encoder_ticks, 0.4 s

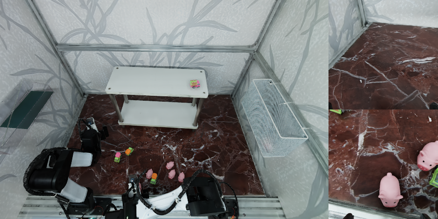R joints 99 111 78 -52 40 88, 50 75 76, 63 15 -77, 19 -98 -4, 61. L joints -1 91 21 51 -22 -3, 385 355 98, 89 34 -30, 34 -94 -6, 91. Camera -110 -52 894, 62 0 -78, 1 -100 0
3179,3310,2933,1451,2507,3047,61,2041,3078,2290,2625,1799,2012,91

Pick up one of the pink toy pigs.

3187,3335,2942,1428,2525,3046,60,2041,3078,2290,2625,1799,2012,91
